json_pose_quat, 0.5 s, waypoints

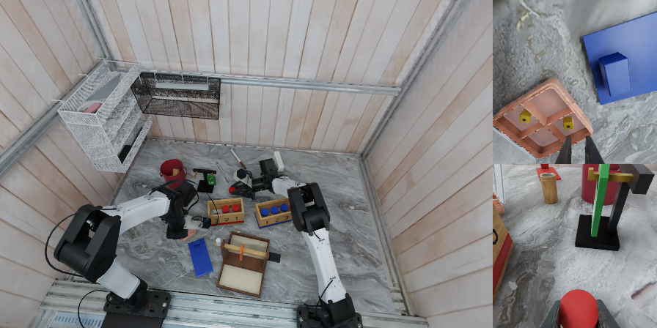R 453 50 27, -8 93 -36, 100 9 1, 29. L 227 217 41, -4 2 -100, -98 -18 4, 13. Camera -106 -41 880, 64 4 -77, 9 -100 2
{"right": {"position": [0.453, 0.050, 0.027], "rotation": [0.415, -0.555, -0.609, -0.385], "gripper": 0.029}, "left": {"position": [0.227, 0.217, 0.041], "rotation": [0.007, 0.767, -0.641, -0.020], "gripper": 0.013}}

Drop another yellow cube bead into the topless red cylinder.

{"right": {"rotation": [0.417, -0.557, -0.611, -0.378], "gripper": 0.019}, "left": {"position": [0.236, 0.216, 0.036], "rotation": [-0.003, 0.778, -0.628, 0.000], "gripper": 0.012}}
